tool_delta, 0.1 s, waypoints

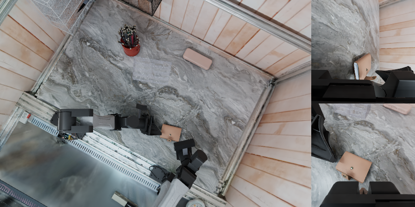R 129 1136 -73, -15 71 68, 98 1 21, 0. L 12 1149 -6, 91 41 -5, 39 -90 -21, 49. Camera 1182, 0 99 13, 100 0 0

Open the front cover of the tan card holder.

R500500500500500499500 L501503500498500499501
